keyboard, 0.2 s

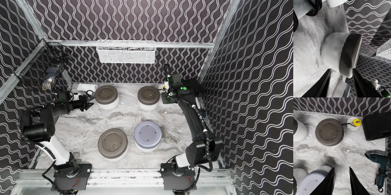R 143 637 500, -9 85 51, 99 1 16, 34. L -375 780 584, 63 46 63, 30 -89 35, 50. Camera 885, 2 78 62, 100 -3 0

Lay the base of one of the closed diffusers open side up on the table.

R> x1 L> a3 f1 s3
